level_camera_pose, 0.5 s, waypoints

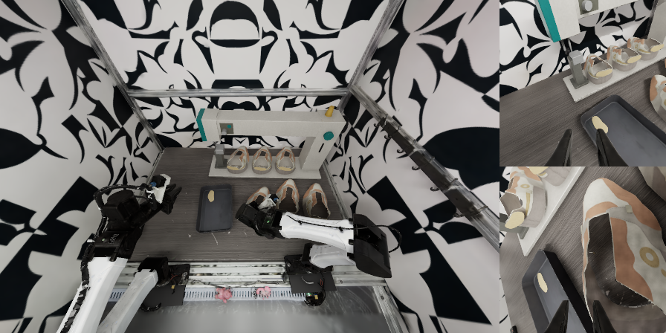R 17 678 298, -15 71 69, 62 61 -49, 21. L -289 532 313, 38 33 86, 88 16 -45, 22. Camera 802, 0 78 62, 100 -1 0
R504669324485571569562561451021 L428633328538533586588516455022

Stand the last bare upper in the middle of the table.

R519662328477570568567562460027
